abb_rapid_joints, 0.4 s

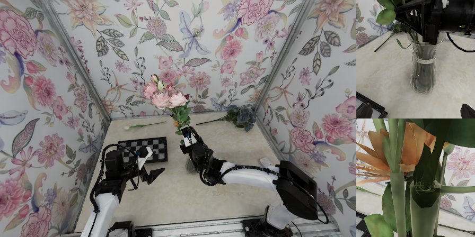R joints 55 97 58 36 41 -13, 367 19 267, 97 22 -2, 22 -94 26, 9. L joints 0 53 34 -12 59 27, 250 161 221, 44 -86 -27, -89 -46 1, 95. Camera -78 71 832, 69 -2 -72, -7 -100 -3
T_ROB_R: MoveAbsJ [54.9,96.5,57.9,35.9,41.2,-13.4], vmax, fine, tool0;
T_ROB_R: g_MoveTo 9.1;
T_ROB_L: MoveAbsJ [0.4,53.5,34.0,-12.0,59.1,27.0], vmax, fine, tool0;
T_ROB_L: g_MoveTo 94.6;

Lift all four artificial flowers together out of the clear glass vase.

T_ROB_R: MoveAbsJ [55.0,96.6,58.0,36.5,42.3,-13.9], vmax, fine, tool0;
T_ROB_R: g_MoveTo 6.8;
